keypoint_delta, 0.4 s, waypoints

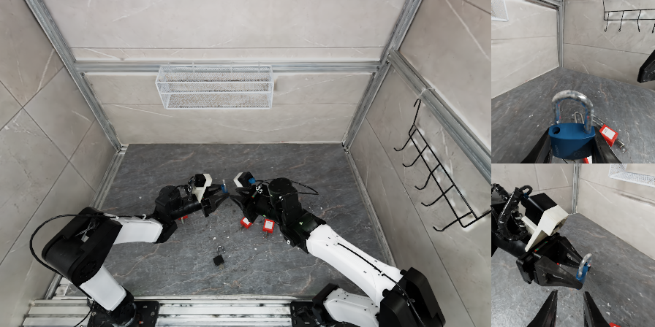R -28 624 403, -78 31 55, 57 -3 82, 23. L -77 686 457, 88 6 47, 47 -6 -88, 38. Camera 880, 0 76 65, 100 0 0

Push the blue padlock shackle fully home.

R481483504525508536529505521 L509485486461490574490484503
